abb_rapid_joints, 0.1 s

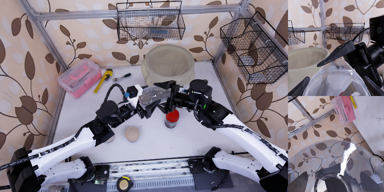R joints 36 58 52 -9 -23 114, 246 -47 326, 49 84 -22, -52 8 -85, 80. L joints -54 64 43 27 5 0, 223 -23 354, 51 -85 10, -86 -52 0, 79. Camera -129 20 871, 56 -2 -83, -6 -100 -2
T_ROB_R: MoveAbsJ [35.6,57.7,52.1,-8.5,-23.5,113.6], vmax, fine, tool0;
T_ROB_R: g_MoveTo 80.1;
T_ROB_L: MoveAbsJ [-54.1,64.2,42.7,26.9,4.8,-0.2], vmax, fine, tool0;
T_ROB_L: g_MoveTo 78.7;

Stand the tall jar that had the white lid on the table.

T_ROB_R: g_MoveTo 44.8;
T_ROB_L: g_MoveTo 37.9;
